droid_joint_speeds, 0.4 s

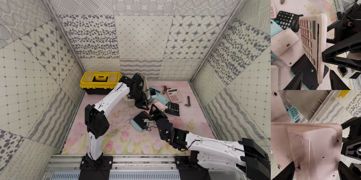R joints 63 70 35 15 55 -112, 274 -82 214, 97 9 -21, 11 63 77, 77. L joints -34 117 117 -78 41 52, 295 -21 215, -24 -64 -73, -97 9 25, 49. Camera -44 60 799, 63 0 -77, 0 -100 0

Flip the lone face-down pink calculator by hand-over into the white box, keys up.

[0.00, 0.00, 0.00, 0.00, 0.00, 0.00, 0.38, -0.05, 0.00, -0.08, 0.05, -0.02, -0.05, 0.50]
